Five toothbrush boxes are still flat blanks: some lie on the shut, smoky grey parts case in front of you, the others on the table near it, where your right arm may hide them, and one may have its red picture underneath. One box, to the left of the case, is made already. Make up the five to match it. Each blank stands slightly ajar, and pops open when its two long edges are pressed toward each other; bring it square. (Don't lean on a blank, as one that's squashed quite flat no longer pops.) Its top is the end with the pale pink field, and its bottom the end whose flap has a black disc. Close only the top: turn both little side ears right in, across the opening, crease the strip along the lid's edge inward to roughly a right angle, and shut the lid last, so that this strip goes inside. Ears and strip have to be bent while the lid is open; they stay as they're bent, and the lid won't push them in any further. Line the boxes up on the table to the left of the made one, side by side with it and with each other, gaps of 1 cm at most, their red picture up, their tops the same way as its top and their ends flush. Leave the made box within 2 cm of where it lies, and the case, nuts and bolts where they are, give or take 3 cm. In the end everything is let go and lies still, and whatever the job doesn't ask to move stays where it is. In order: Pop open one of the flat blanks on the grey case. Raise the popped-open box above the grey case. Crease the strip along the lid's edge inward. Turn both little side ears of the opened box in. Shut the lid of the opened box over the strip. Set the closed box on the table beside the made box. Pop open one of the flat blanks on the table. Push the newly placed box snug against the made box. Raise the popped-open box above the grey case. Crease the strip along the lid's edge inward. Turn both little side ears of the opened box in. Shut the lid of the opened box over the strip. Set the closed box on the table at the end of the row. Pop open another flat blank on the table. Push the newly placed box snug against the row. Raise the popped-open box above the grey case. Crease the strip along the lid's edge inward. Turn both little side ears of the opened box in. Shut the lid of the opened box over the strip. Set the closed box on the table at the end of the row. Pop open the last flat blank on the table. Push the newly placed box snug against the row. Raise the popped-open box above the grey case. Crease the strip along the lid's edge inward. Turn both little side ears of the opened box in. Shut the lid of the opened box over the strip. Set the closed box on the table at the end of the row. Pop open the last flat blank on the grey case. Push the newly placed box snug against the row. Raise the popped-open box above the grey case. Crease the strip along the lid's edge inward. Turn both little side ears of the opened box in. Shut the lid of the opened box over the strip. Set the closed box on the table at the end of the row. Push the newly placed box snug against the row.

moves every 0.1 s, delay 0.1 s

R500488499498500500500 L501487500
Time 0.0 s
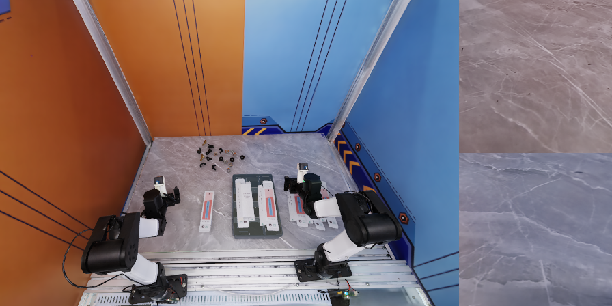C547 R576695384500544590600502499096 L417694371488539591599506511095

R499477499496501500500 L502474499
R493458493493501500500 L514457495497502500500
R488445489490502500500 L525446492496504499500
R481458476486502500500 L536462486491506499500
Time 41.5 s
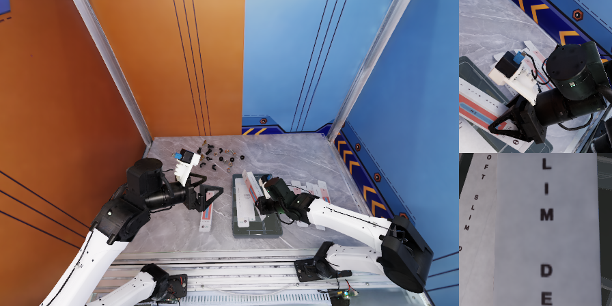C547 R525688346457578546590533527029 L484620327583535544556457429095

R505513502495521509500
R506514503496516508500
R505514502498511507500
R504510503500508505500
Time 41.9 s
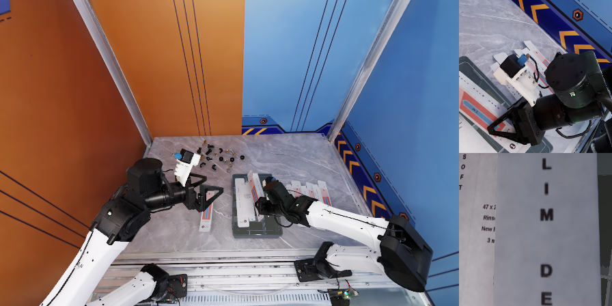C547 R525690346459577549590541511029 L484620327583535544556457429095

R503507503500505504500
R502504503501504502500
R503504502501503502500
R503505501500503501500
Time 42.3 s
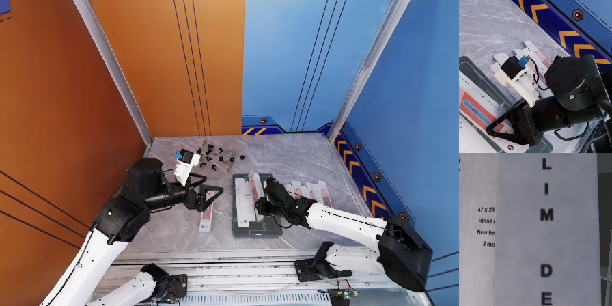C547 R525691346458576550589544509029 L484620327583535544556457429095

R504506500500503500500
R504504501
R503503501
R502501501
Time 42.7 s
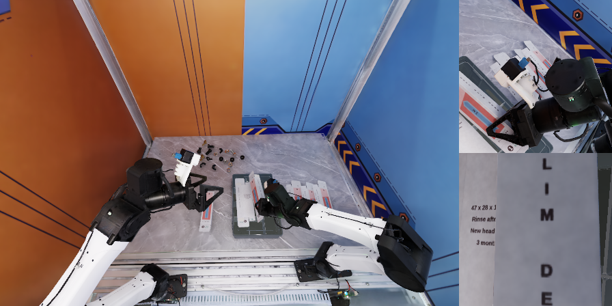C547 R526692346458576550589545508029 L484620327583535544556457429095

R502500501
hold
hold
hold
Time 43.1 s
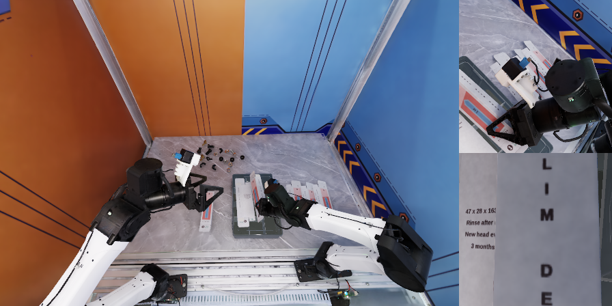C547 R526693346459575551589545506029 L484620327583535544556457429095

hold
hold
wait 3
R500502500500500500514
R500503500500500500511
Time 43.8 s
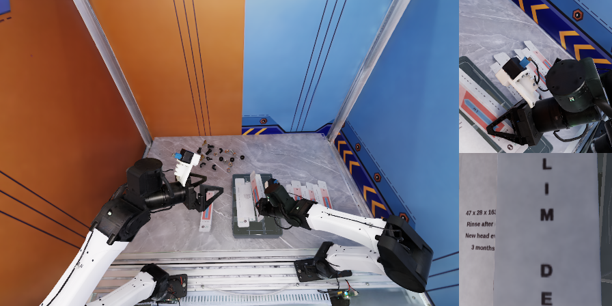C547 R526692346459575551589545506031 L484620327583535544556457429095

R501500500499500501507
R503498500499500502500
R506494500499500506500
R508492499498499509500
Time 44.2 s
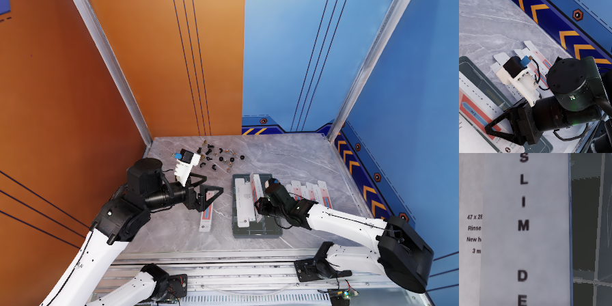C547 R527692347458574552589546506041 L484620327583535544556457429095

R509492497497498514500
R508491497497497517500
R508491496497495519500
R506489496497494520500
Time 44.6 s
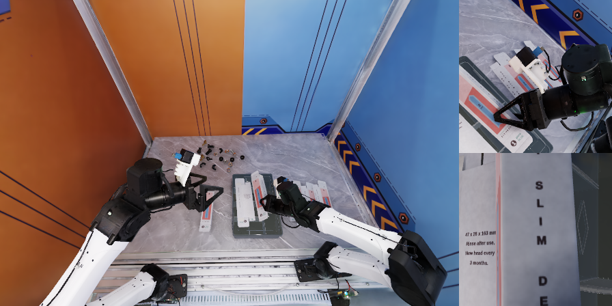C547 R533689348452569554582557501041 L484620327583535544556457429095

R505488495498493519500
R504487494499492518500
R503486494500491513500
R503484494500491508500
